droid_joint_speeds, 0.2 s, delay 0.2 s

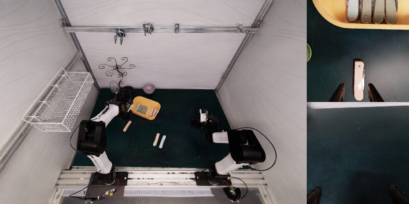R joints -2 92 25 37 -11 1, 386 -284 60, 85 17 -50, 14 -99 -10, 94. L joints -7 100 72 -44 4 16, 379 246 85, 29 -11 -95, -40 -92 -1, 35. Camera -121 56 872, 64 -1 -77, 0 -100 1

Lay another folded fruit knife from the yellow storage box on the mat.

[0.00, 0.00, 0.00, 0.00, 0.00, 0.00, 0.00, -0.10, 0.48, 0.76, -0.30, -0.02, -0.13, 0.63]
